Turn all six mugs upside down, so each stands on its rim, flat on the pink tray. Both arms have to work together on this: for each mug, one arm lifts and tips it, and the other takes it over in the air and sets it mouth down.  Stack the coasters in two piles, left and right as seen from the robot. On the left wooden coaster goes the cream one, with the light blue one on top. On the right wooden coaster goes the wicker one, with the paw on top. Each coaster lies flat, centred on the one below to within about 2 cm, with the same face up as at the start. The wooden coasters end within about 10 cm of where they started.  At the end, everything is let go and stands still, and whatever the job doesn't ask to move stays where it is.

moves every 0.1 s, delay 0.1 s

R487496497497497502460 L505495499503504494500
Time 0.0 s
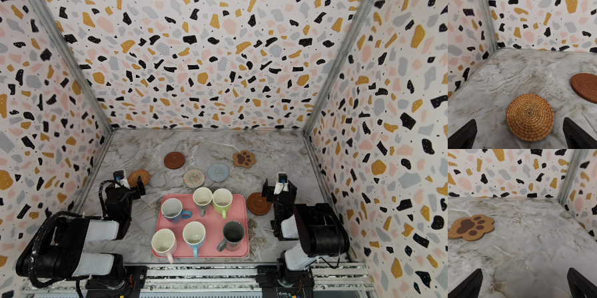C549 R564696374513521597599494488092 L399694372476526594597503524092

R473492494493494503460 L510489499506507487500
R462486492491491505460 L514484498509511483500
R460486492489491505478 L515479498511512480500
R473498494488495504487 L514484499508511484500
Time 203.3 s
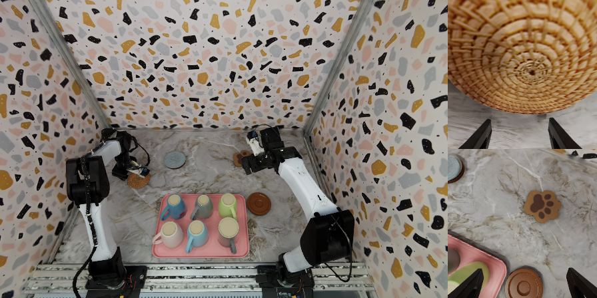C549 R532670380476581553591500542091 L383718393476597507480502402061

R500502499 L500514494
R500502500 L500512494
L500511493
L500512493
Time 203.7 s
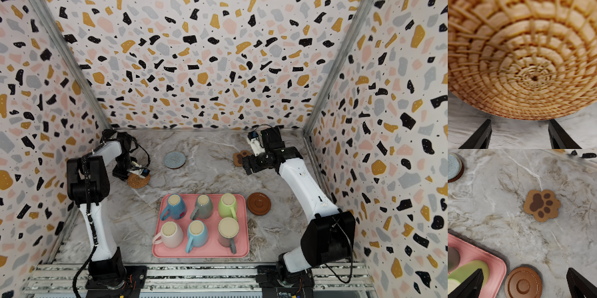C549 R533669379476581553591500542091 L383719393476597507480503402061

L500512492
L500510493
L500509494
L500509494
L500509494
L500509494
L500509494
L500509494
L500509494
L500509494
L500509494
L500509494
L506503491
L513496487498501500500
L520497485497500500500
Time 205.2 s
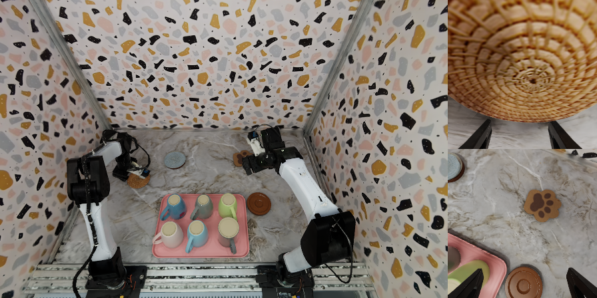C549 R533670379476581553591500542091 L383719393475597508480503402061

L526497484497498499500
L531497484497497498500
L536497483498495497500
L539497483498495496500
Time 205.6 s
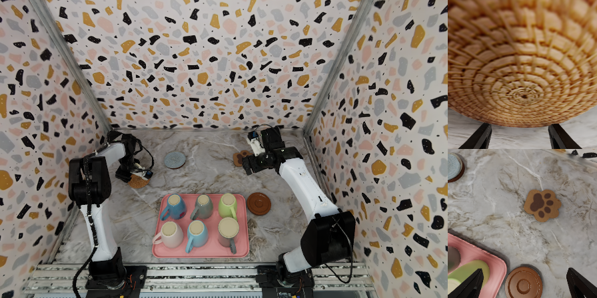C549 R533670379476581553591500542091 L387719391472596507480502402061

L540497484498494495500
L542498484498493495500
L543498484498493494500
L545498484498491494500
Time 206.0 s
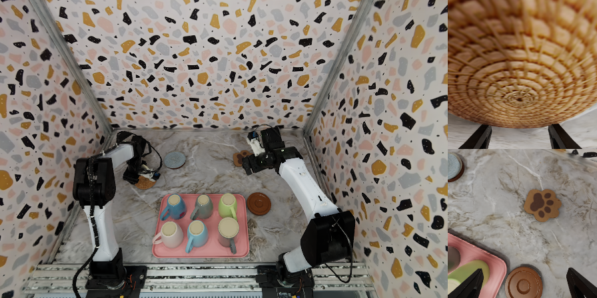C549 R533670379476581553591500542091 L396719389471595506484501401061

L547498484498490494500
L546498486498490494500
L545499490499491494500
L543502492498491495500
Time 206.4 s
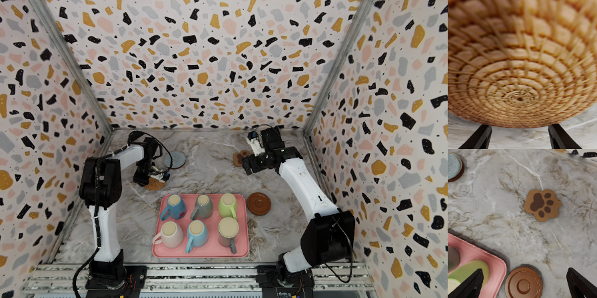C549 R533670379476581553591500542091 L408719386472596504489501401061

L541504494498491495500
L541505495498492496500
L541506493497492496500
L543507492497492496500
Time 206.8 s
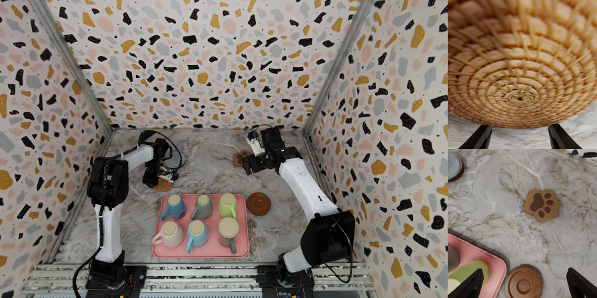C549 R533670379476581553591500542091 L418719384472596502495500400061

L544507491497492496500
L544507491497492495500
L545508491496492495500
L545508491496492495500
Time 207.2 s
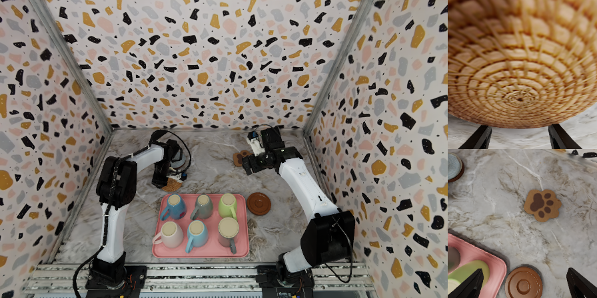C549 R533670379476581553591500542091 L427719383471596500499500400061

L545509491496492495500
L545510489496493495500
L545510489495493495500
L545511489495493496500
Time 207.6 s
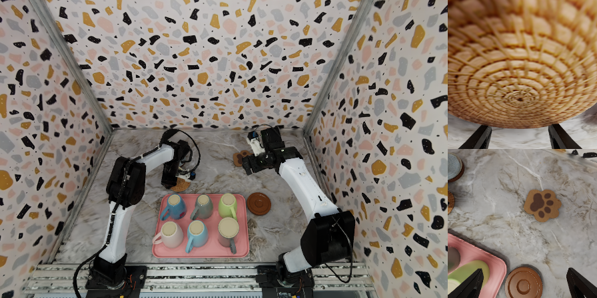C549 R533670379476581553591500542091 L437719383470596499504500400061

L545511490495493496500
L535512489495495496500
L532512489494495495500
L530512489494495495500
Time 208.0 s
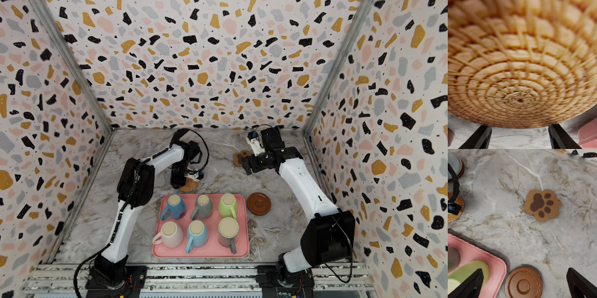C549 R533670379476581553591500542091 L446719382470595497509500400061

L531512490495496496500
L529513489495498496500
L527513489495499495500
L525513490494499495500
